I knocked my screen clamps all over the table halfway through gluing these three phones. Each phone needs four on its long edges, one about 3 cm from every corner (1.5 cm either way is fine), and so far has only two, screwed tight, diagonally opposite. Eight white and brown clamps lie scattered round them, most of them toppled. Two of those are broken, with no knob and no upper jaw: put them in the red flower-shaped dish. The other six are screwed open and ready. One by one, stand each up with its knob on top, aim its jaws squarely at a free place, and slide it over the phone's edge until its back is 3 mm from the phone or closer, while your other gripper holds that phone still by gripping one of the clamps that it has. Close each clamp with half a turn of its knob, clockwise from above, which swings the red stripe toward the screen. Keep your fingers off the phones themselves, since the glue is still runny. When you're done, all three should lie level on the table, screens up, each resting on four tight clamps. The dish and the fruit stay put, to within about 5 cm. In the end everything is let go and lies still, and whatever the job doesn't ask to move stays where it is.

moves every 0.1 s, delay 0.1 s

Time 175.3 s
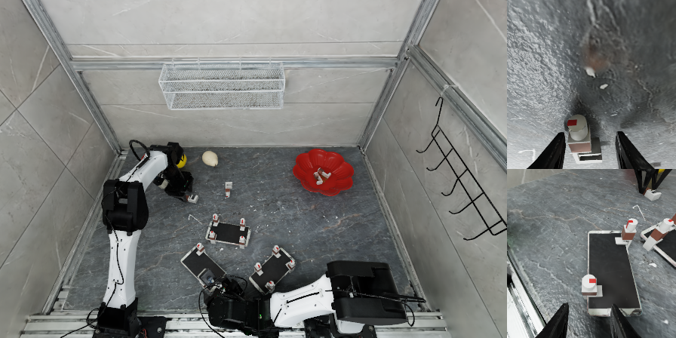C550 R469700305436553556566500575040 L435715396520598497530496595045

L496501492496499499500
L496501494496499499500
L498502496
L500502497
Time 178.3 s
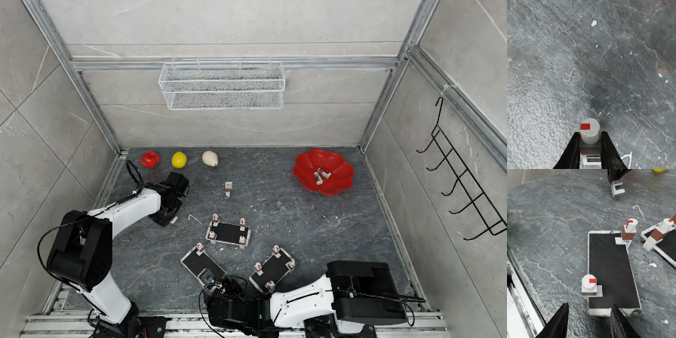C550 R469700305436553556566500575040 L418703364456582536550489586017

L469457464536504547490
L471457462537503546490
L475466462535504542490
L480474463534504538490
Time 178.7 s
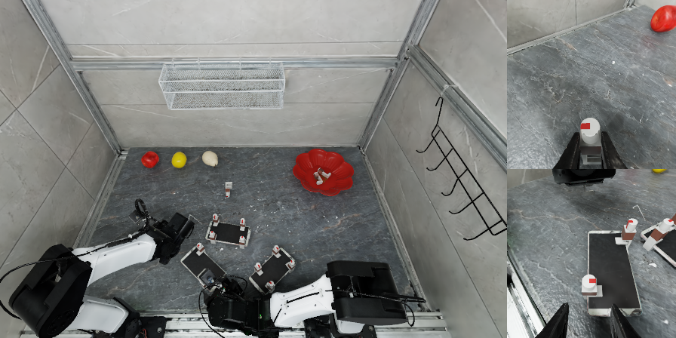C550 R469700305436553556566500575040 L410699346435546560565493576017

L488494476524503526490
L495510490515501514490
L501509502509499506490
L503506505505499502490
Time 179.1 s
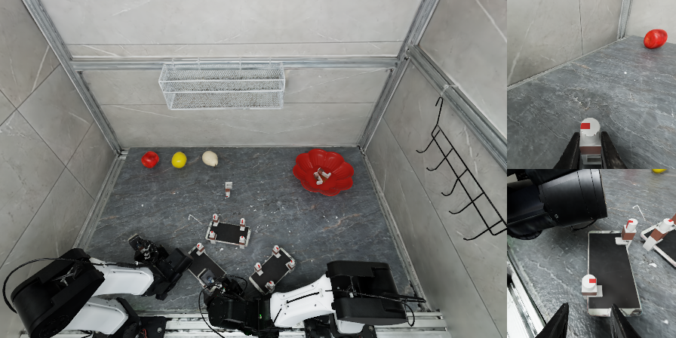C550 R469700305436553556566500575040 L406706338432526568571501571017

L503497505505499502490
L502497503502499503490
L502497503
L502497502
